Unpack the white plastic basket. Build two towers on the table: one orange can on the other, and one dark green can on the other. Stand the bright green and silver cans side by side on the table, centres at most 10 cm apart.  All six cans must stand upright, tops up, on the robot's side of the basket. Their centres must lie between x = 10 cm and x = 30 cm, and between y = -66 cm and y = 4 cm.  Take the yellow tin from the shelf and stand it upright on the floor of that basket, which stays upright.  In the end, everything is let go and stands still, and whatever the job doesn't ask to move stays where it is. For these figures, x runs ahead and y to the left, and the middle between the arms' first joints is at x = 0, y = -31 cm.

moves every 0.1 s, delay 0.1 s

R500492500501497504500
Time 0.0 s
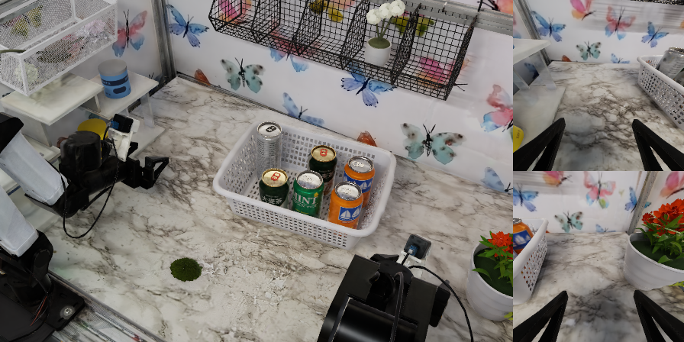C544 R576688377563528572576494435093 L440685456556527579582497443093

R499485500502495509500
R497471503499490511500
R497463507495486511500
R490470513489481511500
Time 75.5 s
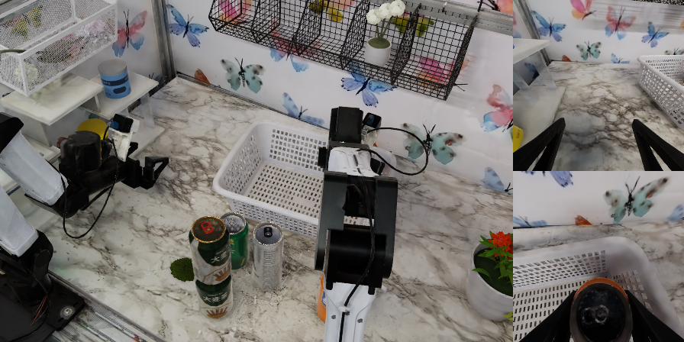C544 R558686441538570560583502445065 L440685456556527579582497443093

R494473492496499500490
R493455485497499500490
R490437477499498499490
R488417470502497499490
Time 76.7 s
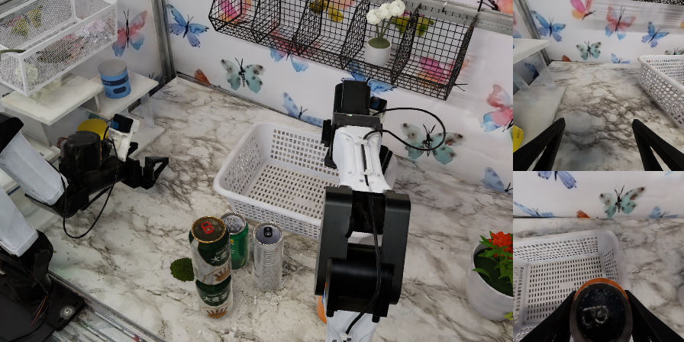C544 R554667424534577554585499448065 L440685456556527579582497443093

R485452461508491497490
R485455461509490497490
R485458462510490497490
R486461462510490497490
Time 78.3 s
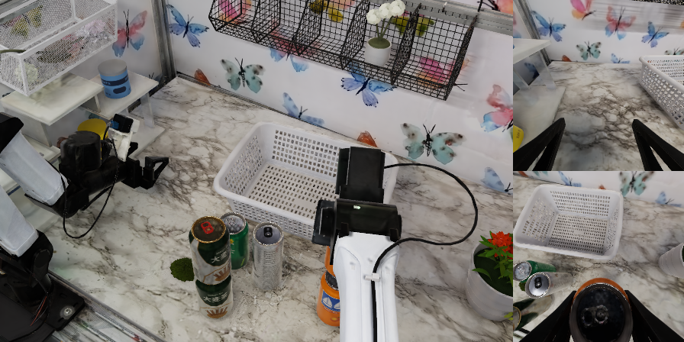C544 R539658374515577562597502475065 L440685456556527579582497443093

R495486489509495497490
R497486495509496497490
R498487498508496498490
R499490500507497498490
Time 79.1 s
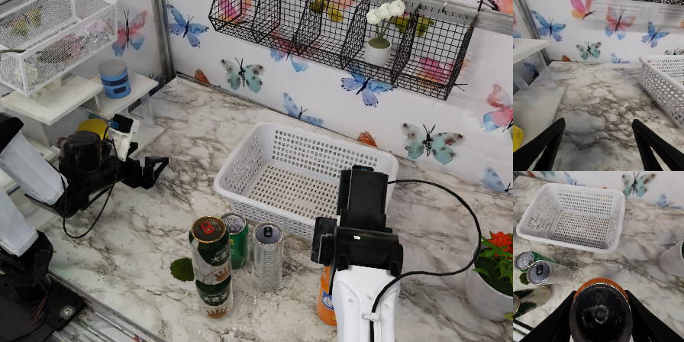C544 R538659371514574566598502478065 L440685456556527579582497443093

R499501499503497499490
R498501498501497499490
R498501498
R498501498
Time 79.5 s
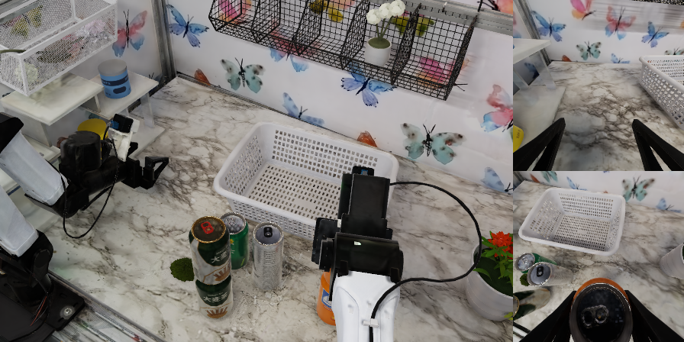C544 R538659371513572568598502479065 L440685456556527579582497443093

R498501498
R498501498
R499501497
R499501497
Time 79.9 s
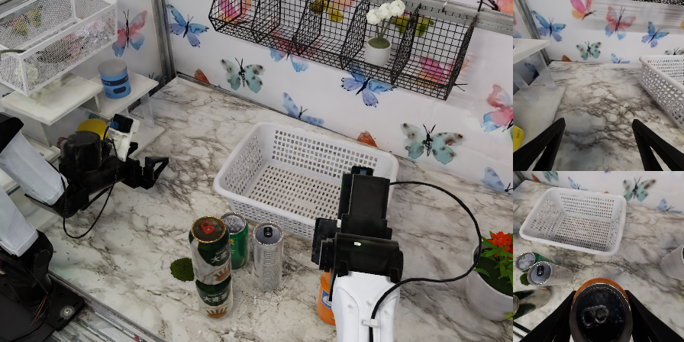C544 R538659371513571569598502480065 L440685456556527579582497443093

R499501498
R499501498
hold
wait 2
R500500499500501500523 L496500500501496501500
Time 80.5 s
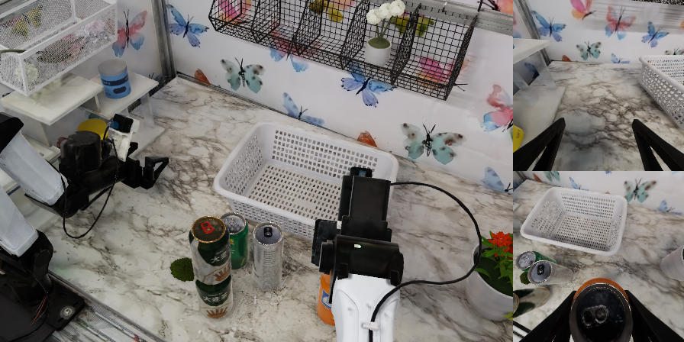C544 R537659371512571569598501481065 L440685456556527579582497443093

R500501499500501500523 L492501501503493502500
R500493496500501500517 L484501501503486502500
R500481495 L479502500504481501500
R500465492 L474502501504477500500
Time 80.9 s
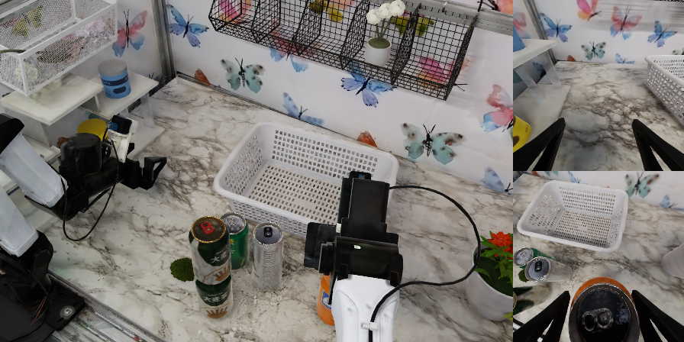C544 R537661369512574566598501481087 L438686455548527584587500450093

R499449490504501499500 L469500504505473498500
R499456493505501499500 L474498505504478498500
R499460490503501500500 L473497504504477498500
R498465487 L471497504505475498500
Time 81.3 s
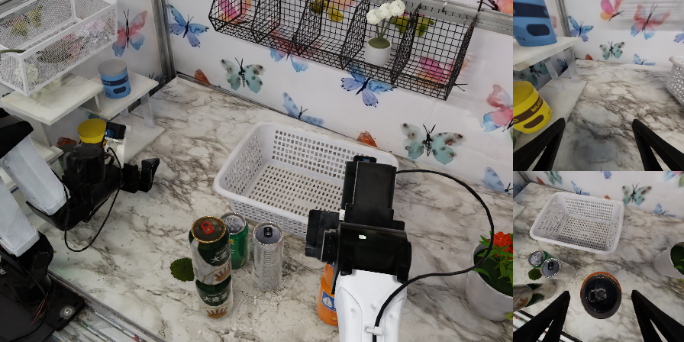C544 R537650367512572568598501481087 L432687456531525592594502467093

R498464489 L467500502505472498500
R498467491 L464503501505470498500
R499481494 L461499502506469498500
R499490497 L461497503506469498500
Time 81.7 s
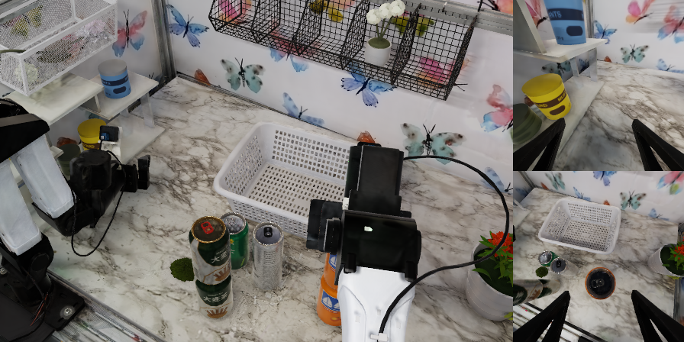C544 R536641363512572568598501481087 L424688456506521598600504493093

R500492500 L463495508506470498500
R500490502 L469493512506474498500
R500488503504501500500 L478494510505481498500
R500488504504501500500 L481496508504484499495
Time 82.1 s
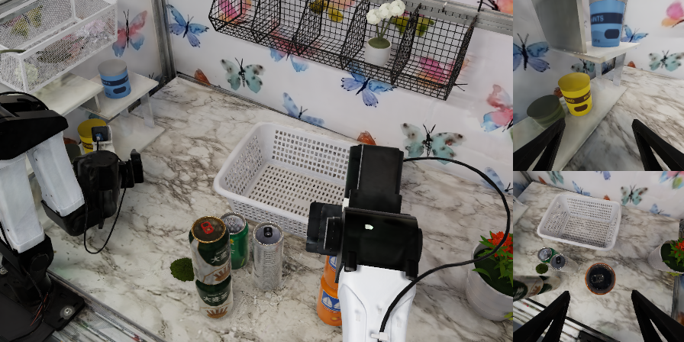C544 R536642362512574566598501481087 L416687459482516597598503517093

R500489504504501500500 L482498507503486500495
R500492503503501500500 L486499506502489500500
R500496502 L487499506502490500500
R500497502 L488499505502491500500
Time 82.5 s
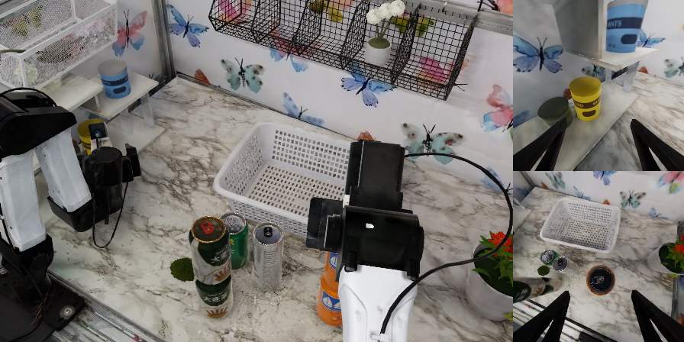C544 R536639363512572568598502481087 L413687461473514595596503527089

R501498502 L488500506501490500500
R501498502 L490501505501492500500
R502498502 L490501505501493500500
R501499501 L489504504500492501500
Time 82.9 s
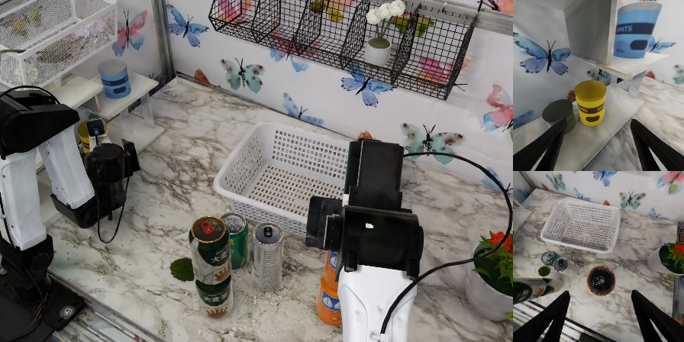C544 R536639363512572568598502481087 L410686462466512593594502534089

L490502504500493501500
L493501503500494500500
L495501501500496500500
L496503500499497501500
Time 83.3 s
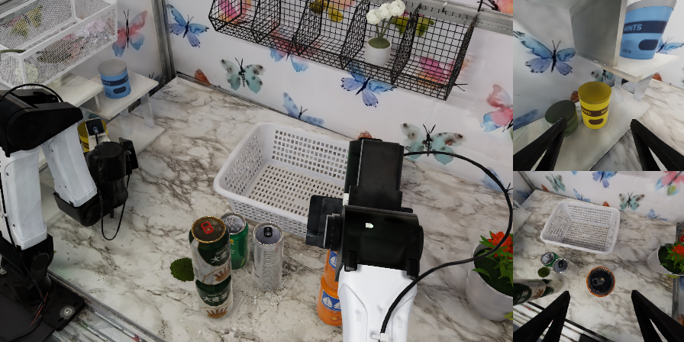C544 R536639363513572569598502480087 L409686463462511592593501538089

L496503500
L497503501
L497503501
L498504500
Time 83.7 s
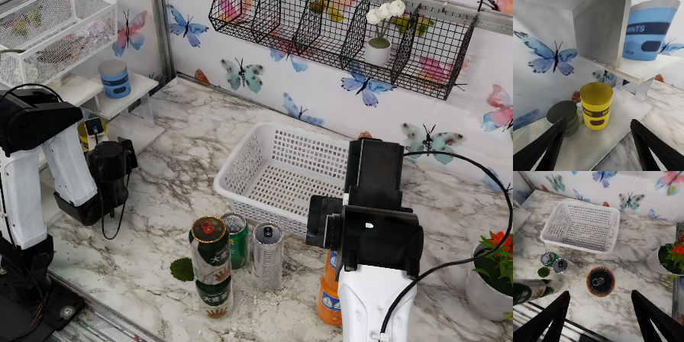C544 R536639363513572569598502480087 L408686464461511591592501539089

L499503499
L500502500
hold
hold
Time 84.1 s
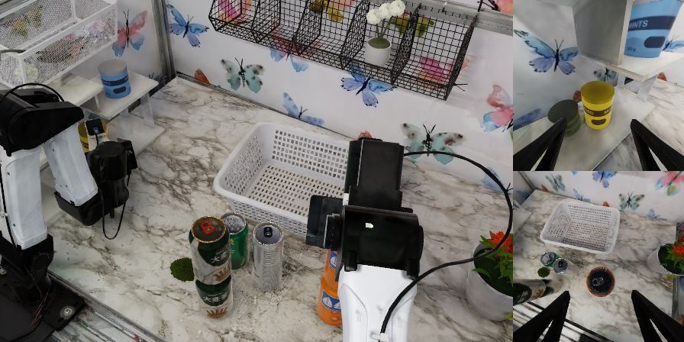C544 R536639363513572569598502480087 L408687463460512591592503540089

hold
hold
L498499502500503499500
L495499505500507499500
L492499507500511499500
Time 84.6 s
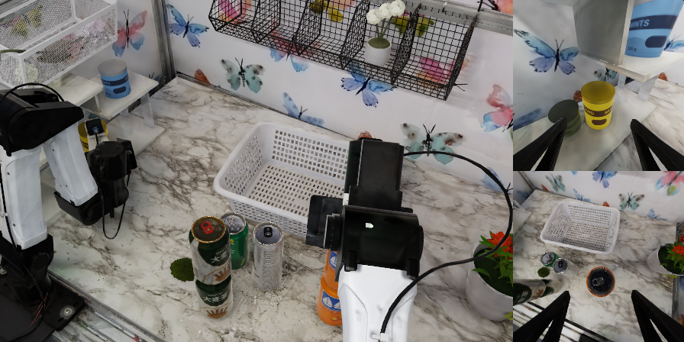C544 R536639363513572569598502480087 L406687464460512591591503540089

L493498508501514500500
L496495512501517500500
L500494517502518500500
L502495522502515500500
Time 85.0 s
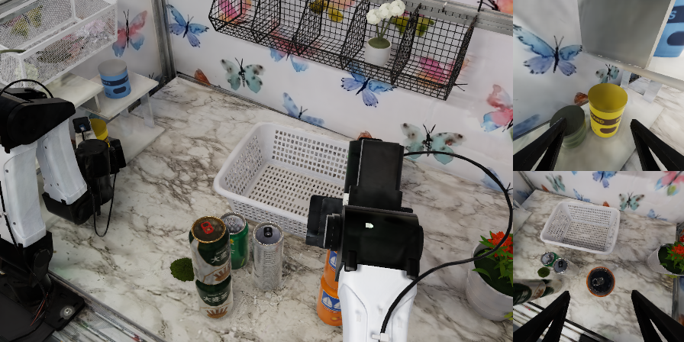C544 R536639363513572569598502480087 L401688467465514593594502535089

L506496523502513501500
L510496520502510501500
L509495518502508501500
L507495515502507501500
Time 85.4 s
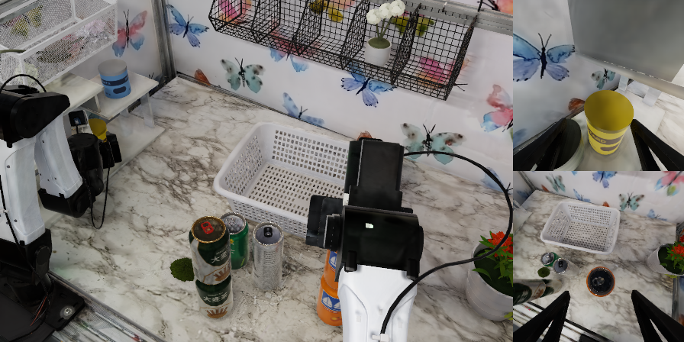C544 R536639363513572569598502480087 L399688473472514595596501528089

L505497511501505501500
L504499510500505502500
L505500509500504502500
L503500510500504502500
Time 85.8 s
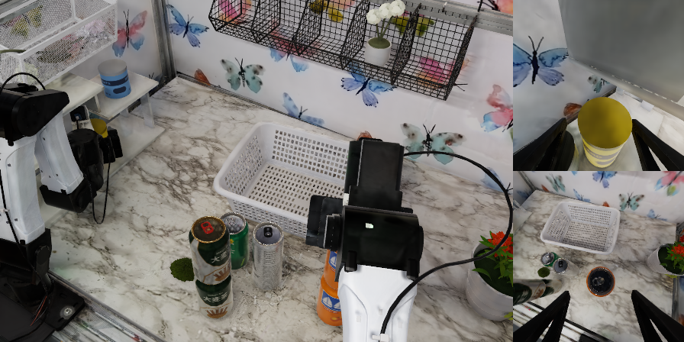C544 R536639363513572569598502480087 L399687477474513596597500526089

L503500510500504502500
L503500510500504502500
L503500510500504502500
L504501507499504501500
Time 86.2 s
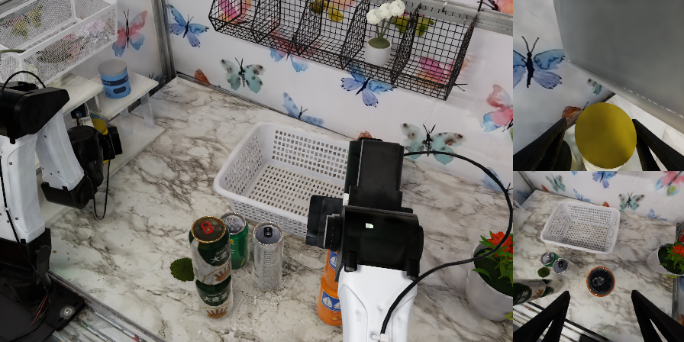C544 R536639363513572569598502480087 L399687480474512596597500526089

L505502504499504501500
L505502501499504501500
L505502501499504501500
L505502501499504501500
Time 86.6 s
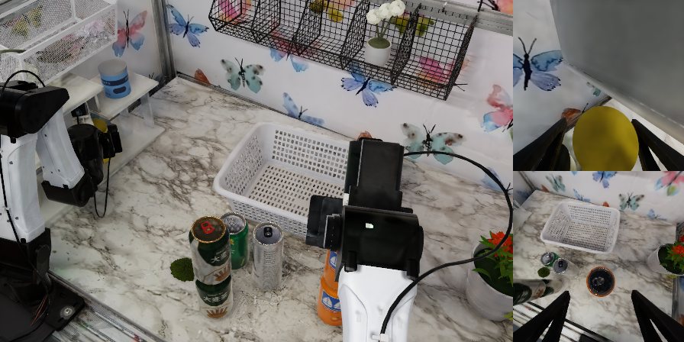C544 R536639363513572569598502480087 L398687481474512596597500526089

L505502501499504501500
L505502501499503501500
L504502500
L502502500
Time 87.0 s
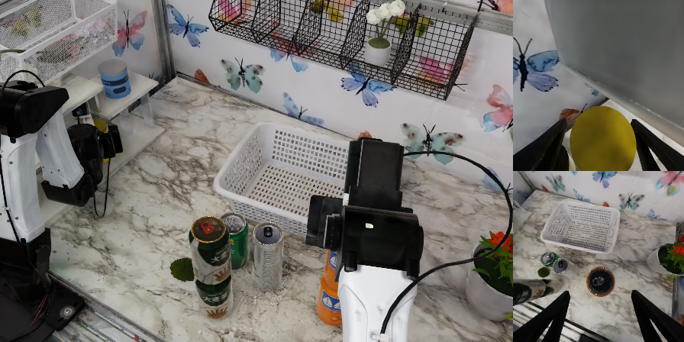C544 R536639363513572569598502480087 L399687481476512596597501524089

L502502500
hold
hold
hold
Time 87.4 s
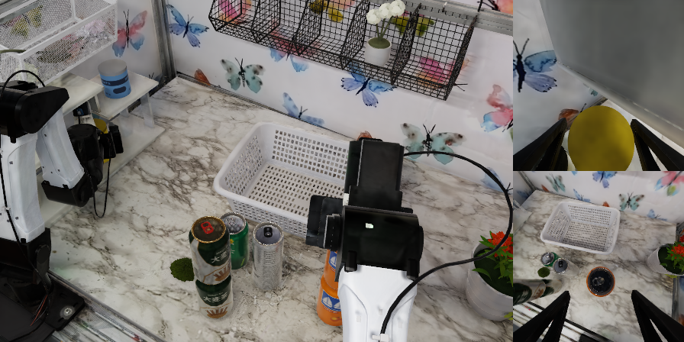C544 R536639363513572569598502480087 L400687481477512597597502523089

L500501500500500500462
L500501500500500500462
L500501499500500499480
L499501499500499499486
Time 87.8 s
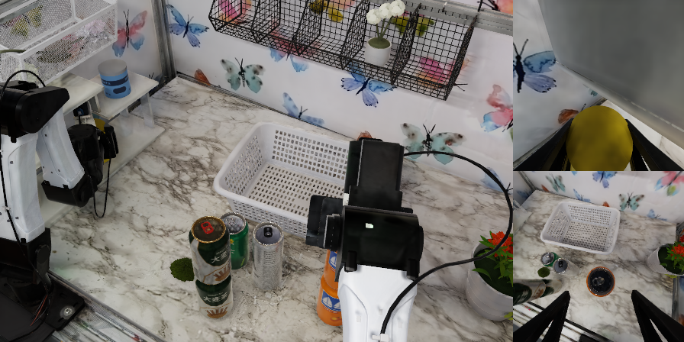C544 R536639363513572569598502480087 L400687481477512597597502523066

L499501499500499499486
L499501499499499499486
L500496494
L501491488
L510491479499500500490
L519491472
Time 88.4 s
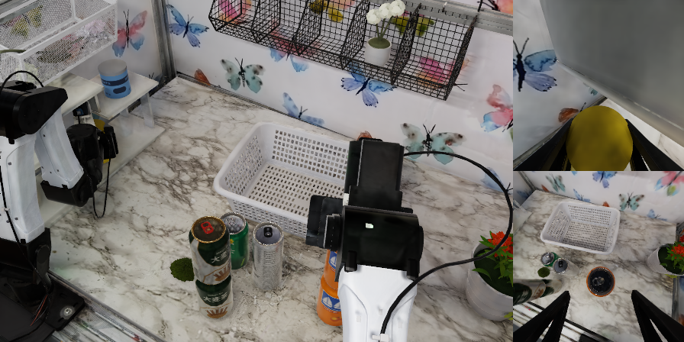C544 R536639363513572569598502480087 L400687480478514597597502522066

L529491474502501500490
L532491478503501500490
L531490481503500500490
L531490482503500500490
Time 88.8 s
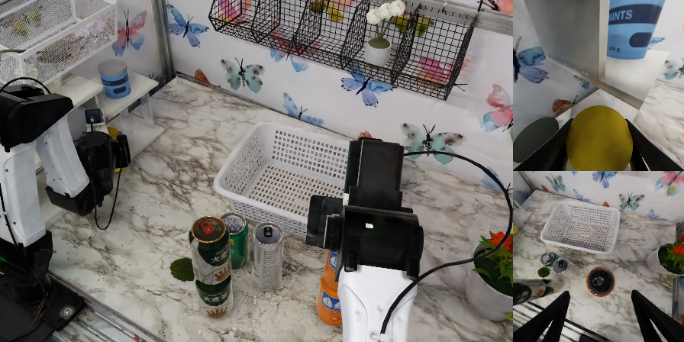C544 R536639363513572569598502480087 L411687473483515597598502517066

L530490482503499500490
L530490483503499500490
L518490489503497499490
L516492491503497499490
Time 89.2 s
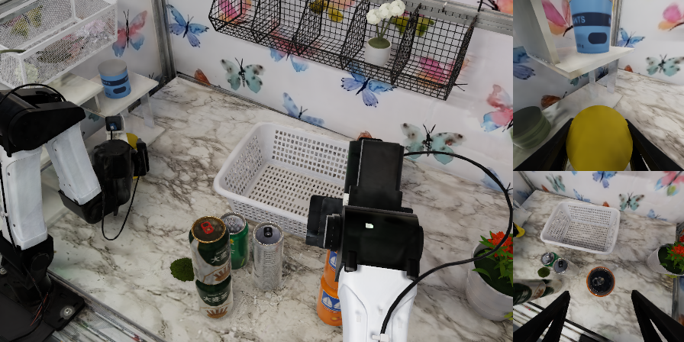C544 R536639363513572569598502480087 L424688467488516598599504512066

L513490494505496498490
L513489495506496497490
L510495497505497497490
L503499498505497497490
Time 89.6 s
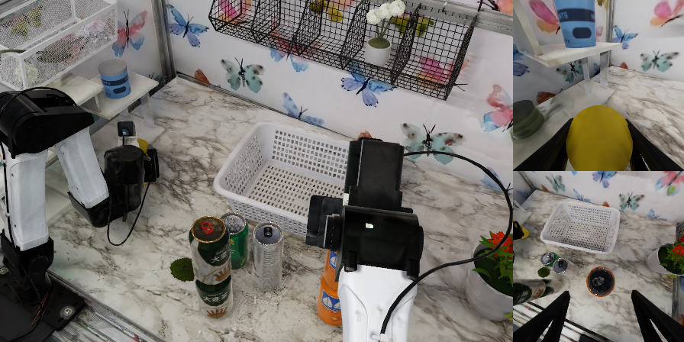C544 R536639363513572569598502480087 L429689464488515598599504512066

L500501500504497498490
L500500499502498499490
hold
L501501499500500501528
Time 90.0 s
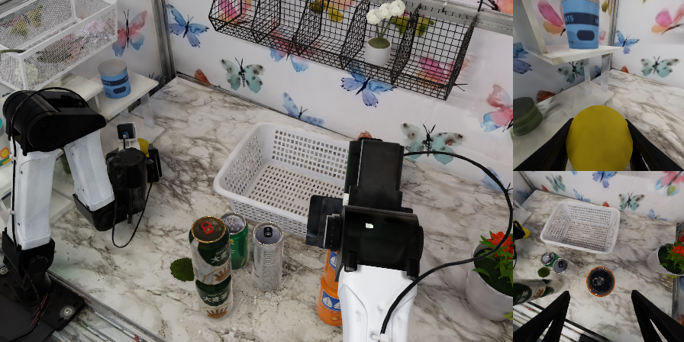C544 R536639363513572569598502480087 L429689464485512598599501515066

L501501499500500501528
L501500499500500501520
L501496499
L501494500
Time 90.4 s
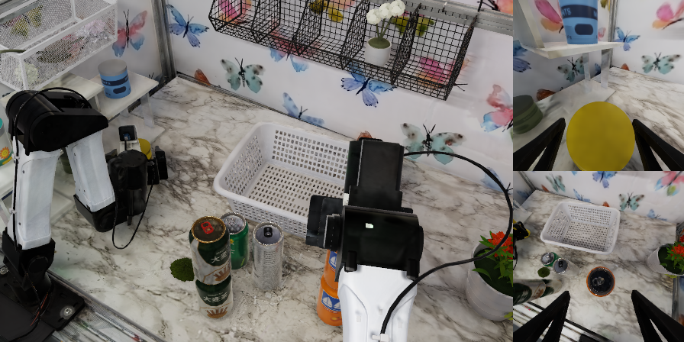C544 R536639363513572569598502480087 L429690464485513598599503514093

L500494500
L500495501498502499500
L500497501495504498500
L500500501490507498500
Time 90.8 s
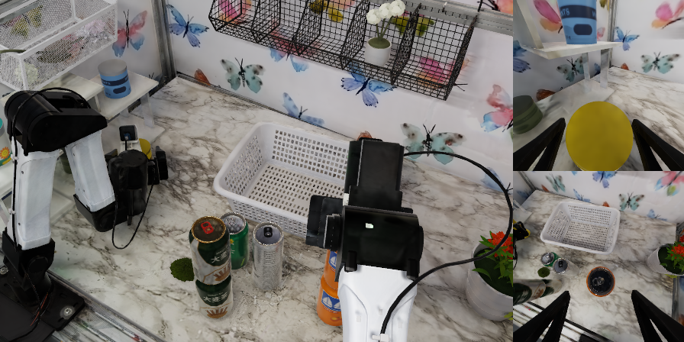C544 R536639363513572569598502480087 L430690464486514598599503513093

L500507500485509499500
L498515499480511501500
L499520497476513502500
L500523496474514503500
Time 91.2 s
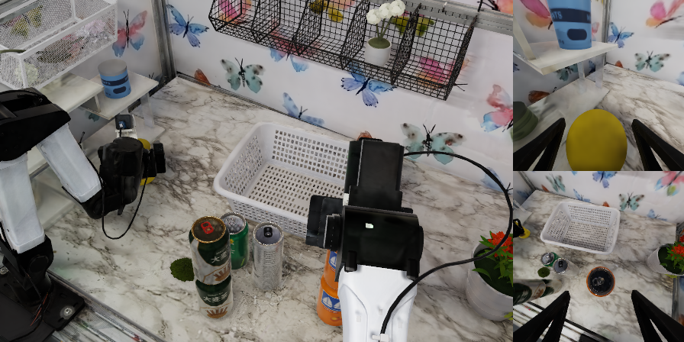C544 R536639363513572569598502480087 L430687465496526596600500504093

L502523496474514503500
L504521496475514503500
L504520495476514503500
L503517495480512503500
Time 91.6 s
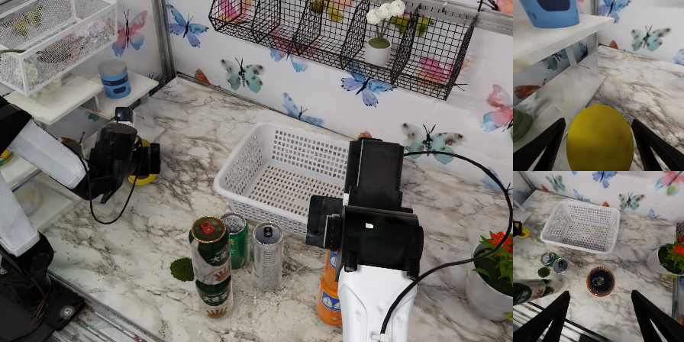C544 R536639363513572569598502480087 L430690465506544589600501493093

L503513495483510502500
L502509496489507502500
L502504497494505501500
L501499499498503501500
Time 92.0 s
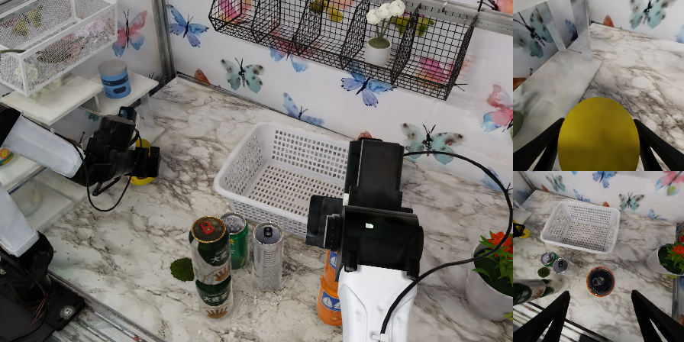C544 R536639363513572569598502480087 L430695463512558580599501485093

L500495502
L500493504
L500492504
L500492505
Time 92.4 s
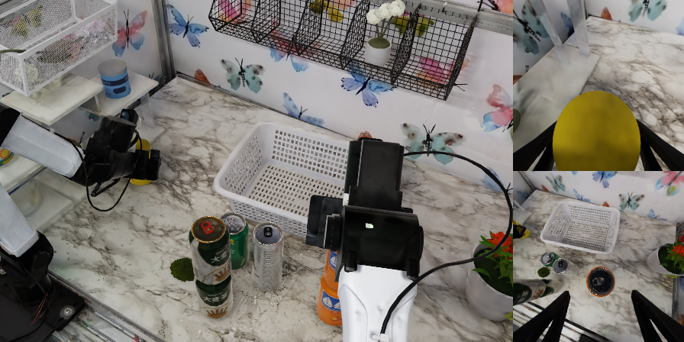C544 R536639363513572569598502480087 L431696462513560579598501483093

L500494504
L500497502
hold
hold
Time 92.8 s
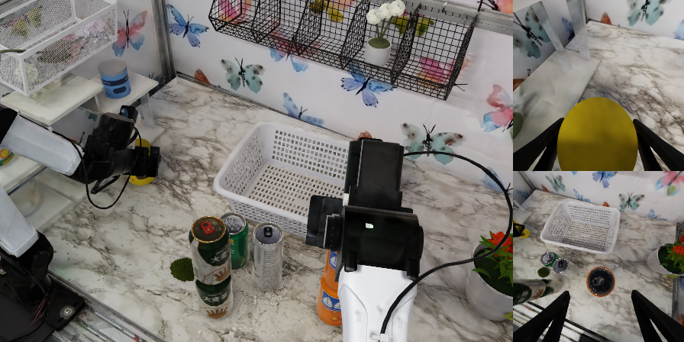C544 R536639363513572569598502480087 L431694463513559579598501482093

hold
L500500500500500500495
L500500500500500500495
L500500500500500500490
L500500500500500500490
L500500500500500500490
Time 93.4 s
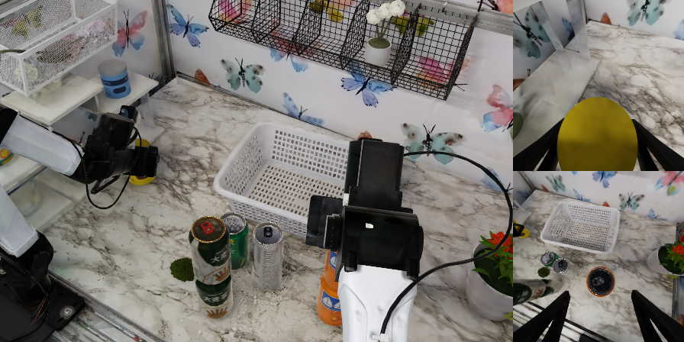C544 R536639363513572569598502480087 L431694463513559579598501482080

L500500500500500500490
L500500500500500500490
L500500500500500500490
L500500500500500500490
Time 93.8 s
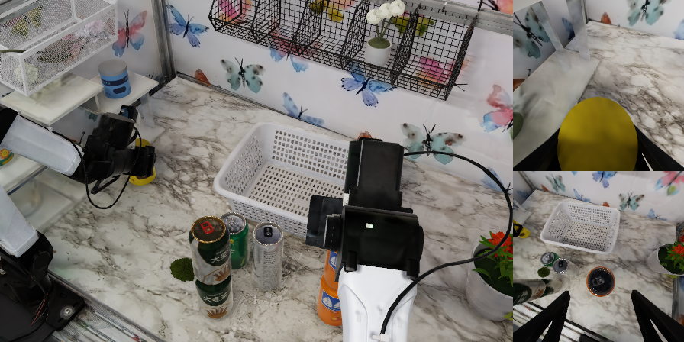C544 R536639363513572569598502480087 L431694463513559579598501482068

L500500500500500499490
L500500500500500500495
L500500500500500500495
L503490500500500500495
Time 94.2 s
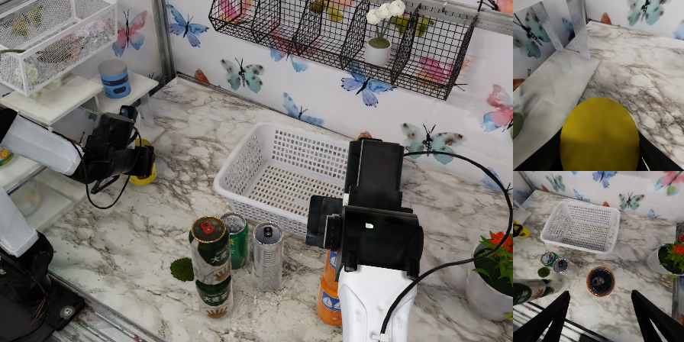C544 R536639363513572569598502480087 L431694463513559579598501482065

L505481499500501500505
L519466498500503499500
L531454498501505498500
L545447496502507498500
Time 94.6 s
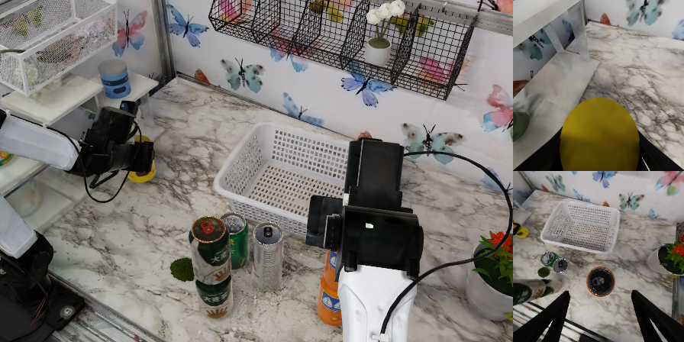C544 R536639363513572569598502480087 L434687463516560578598502479065

L546446493501507499500
L543450491500506501500
L539452491499504501500
L535460493499503501500
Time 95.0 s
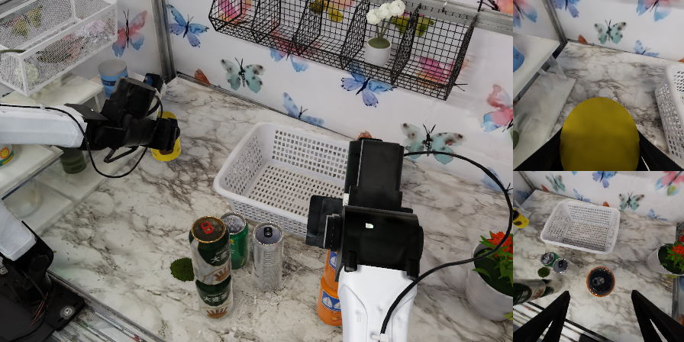C544 R536639363513572569598502480087 L450671461526558577595500468065

L533470494499503502500
L532483495498503503500
L533488495498503503500
L536489495499504502500
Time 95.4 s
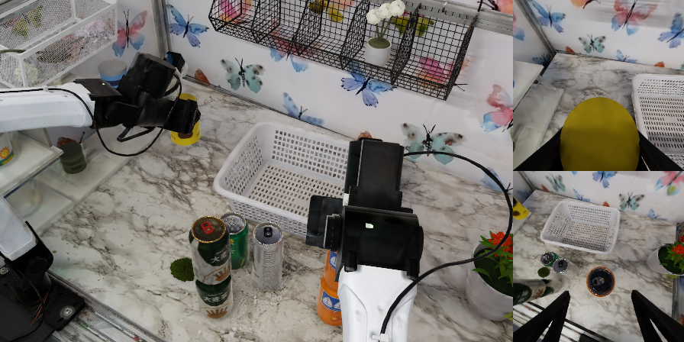C544 R536639363513572569598502480087 L464659459532560574591501460065

L539487496500504501500
L541490496501505500500
L543494497501505500500
L544499497502506499500
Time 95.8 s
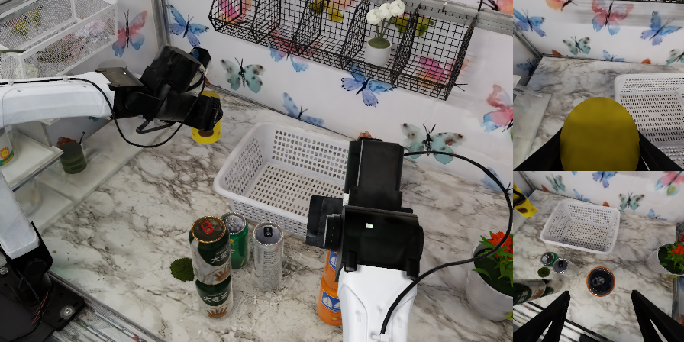C544 R536639363513572569598502480087 L475656457537561570588501453065

L545502496502506499500
L546502496502507498500
L549500496502508497500
L551497497503509496500
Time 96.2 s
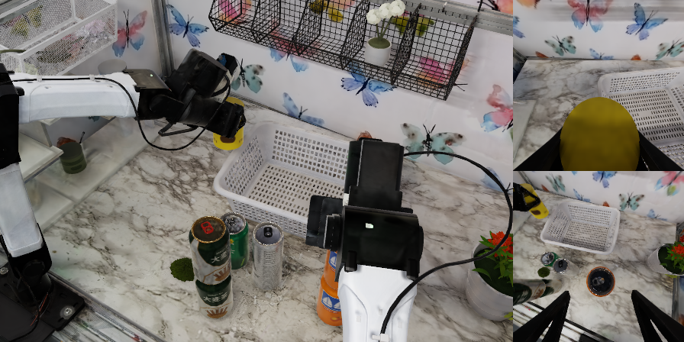C544 R536639363513572569598502480087 L487659455541563566584502446065

L553497496503510496500
L554497495503510496500
L555498494503510496500
L554500494503510496500
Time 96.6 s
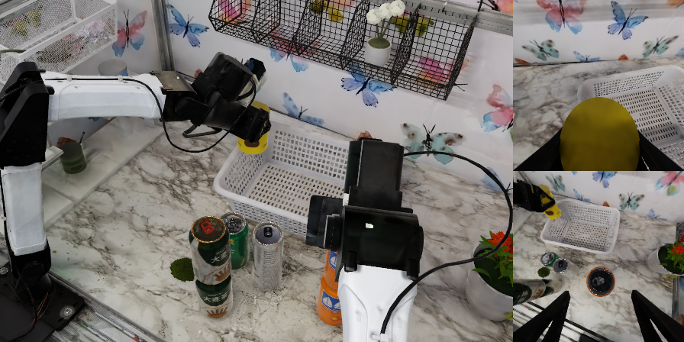C544 R536639363513572569598502480087 L503661453548563562578502438065

L553502494503511496500
L550508494502510496500
L549513494502510496500
L544520495502509496500
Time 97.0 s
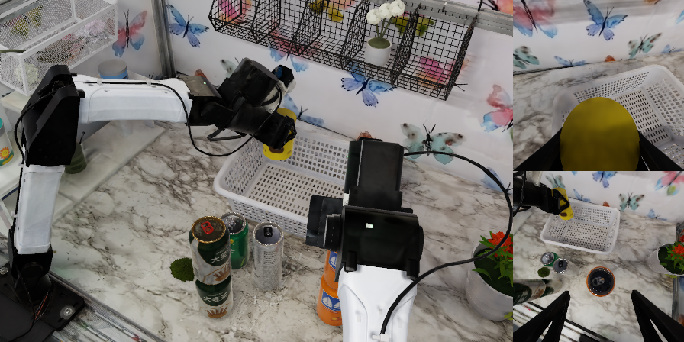C544 R536639363513572569598502480087 L515665451553563557572502431065

L540526495502509496500
L532531496503507495500
L527532498503506495500
L520521498503504494500
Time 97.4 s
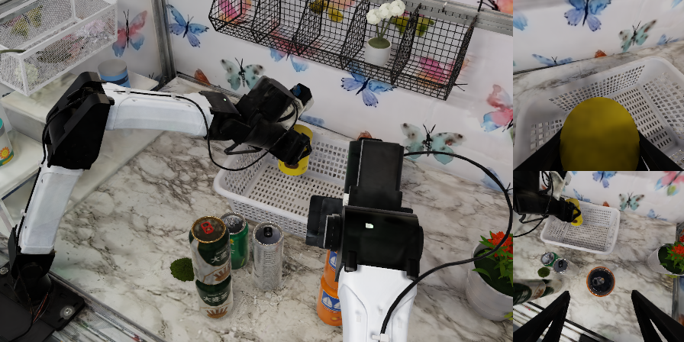C544 R536639363513572569598502480087 L523675450556564553567502426065

L515524498503504495500
L512526498502503496500
L511526498502502496500
L510527498502502497500
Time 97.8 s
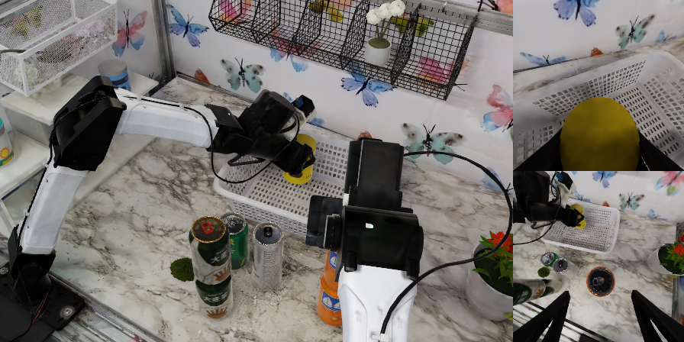C544 R536639363513572569598502480087 L525681450559562552565501424065

L508524498502502497500
L508516498502502497500
L508513498502502497500
L508512499502501497500
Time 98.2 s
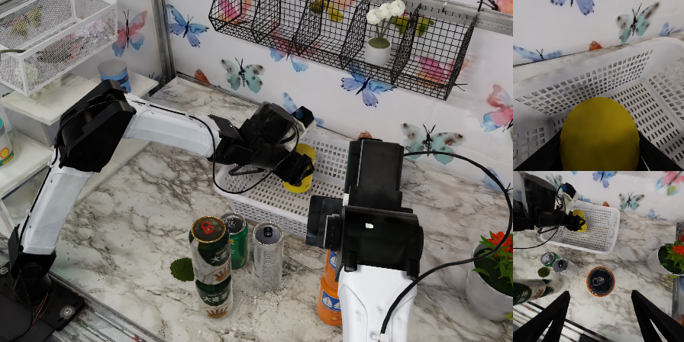C544 R536639363513572569598502480087 L526687450559562551564501423065

L507515498501501497500
L506518498
L505520498
L505519498
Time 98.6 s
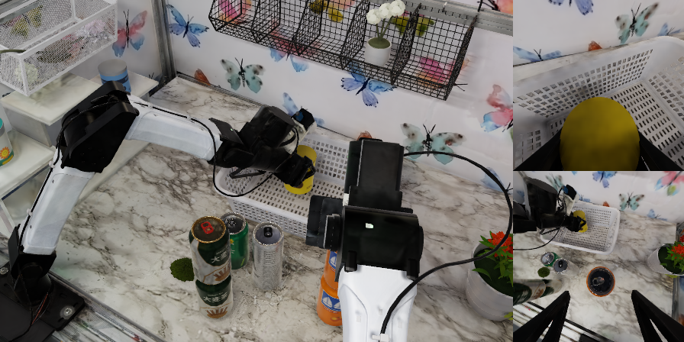C544 R536639363513572569598502480087 L526689450560561551564501423065

L506515498
L506511498
L506508498
L505507498
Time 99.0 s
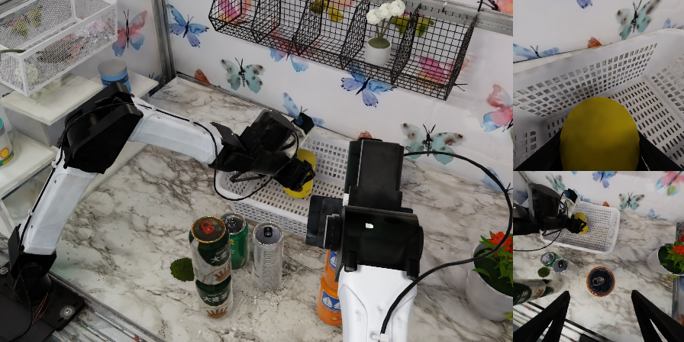C544 R536639363513572569598502480087 L526691450560562551564501423065

L505507498
L504508498
L503506498
L502502498
